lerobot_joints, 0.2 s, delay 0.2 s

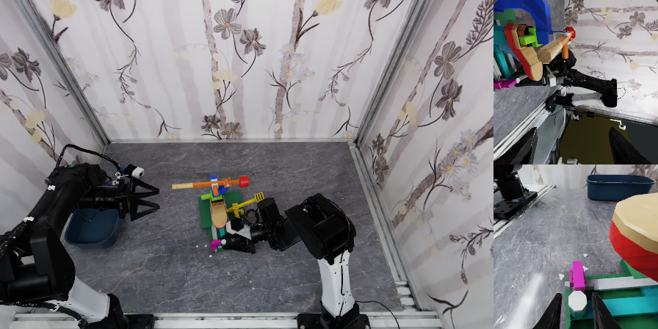R joints 30 116 40 37 -62 -37, 247 6 42, -13 94 -31, 99 14 0, 27. L joints 11 91 73 -88 77 13, 271 192 268, 11 -97 -23, 7 -22 97, 69. Camera -128 -65 903, 64 0 -77, 0 -100 0
{"right_j1.pos": 30.2, "right_j2.pos": 116.0, "right_j3.pos": 39.6, "right_j4.pos": 36.7, "right_j5.pos": -62.1, "right_j6.pos": -36.6, "right_grip.pos": 30, "left_j1.pos": 10.8, "left_j2.pos": 90.6, "left_j3.pos": 73.1, "left_j4.pos": -87.7, "left_j5.pos": 77.4, "left_j6.pos": 13.1, "left_grip.pos": 77}

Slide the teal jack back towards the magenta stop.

{"right_j1.pos": 31.0, "right_j2.pos": 114.5, "right_j3.pos": 35.9, "right_j4.pos": 40.2, "right_j5.pos": -61.4, "right_j6.pos": -35.6, "right_grip.pos": 31, "left_j1.pos": 10.8, "left_j2.pos": 90.6, "left_j3.pos": 73.1, "left_j4.pos": -87.7, "left_j5.pos": 77.4, "left_j6.pos": 13.1, "left_grip.pos": 78}
